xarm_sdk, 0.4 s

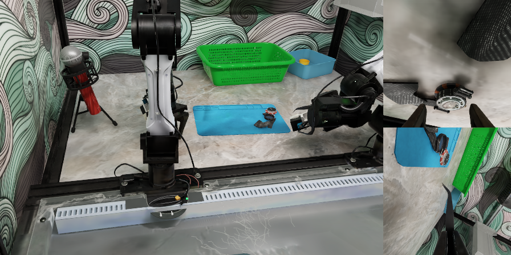R 163 -170 95, 94 -1 -35, 34 30 89, 8. L 166 259 28, -19 -10 -98, 53 -85 -1, 52. Camera -662 364 557, 84 -17 -51, -18 -98 2
right.set_servo_cartesian([163.4, -169.5, 94.5, 111.6, 16.4, 95.9])
right.set_gripper_position(77)
left.set_servo_cartesian([166.3, 258.6, 28.2, -179.3, 12.5, 32.1])
left.set_gripper_position(467)

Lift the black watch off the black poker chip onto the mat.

right.set_servo_cartesian([163.4, -169.6, 94.6, 111.5, 16.4, 95.9])
right.set_gripper_position(0)
left.set_servo_cartesian([171.8, 258.6, 23.9, -179.3, 11.9, 33.0])
